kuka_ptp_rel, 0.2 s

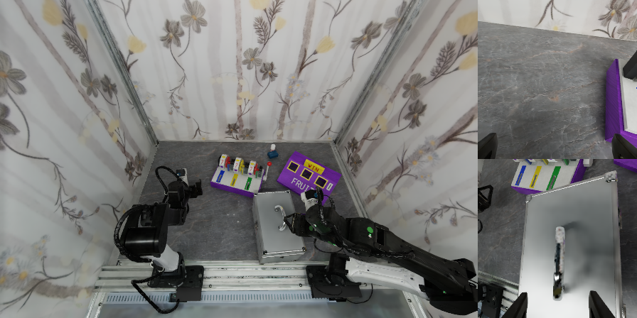R joints 64 43 52 -55 17 59, 142 -126 228, 53 44 -72, 10 -88 -46, 53. L joints 1 91 22 45 4 -7, 389 301 93, 91 -6 -41, -1 -99 11, 97. Camera -127 73 901, 63 -1 -77, -1 -100 1

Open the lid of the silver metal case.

R: PTP_REL {A1 -0.34, A2 0.58, A3 -0.66, A4 1.45, A5 -0.56, A6 -0.32}
R: GRIP(54.4)
L: GRIP(96.6)
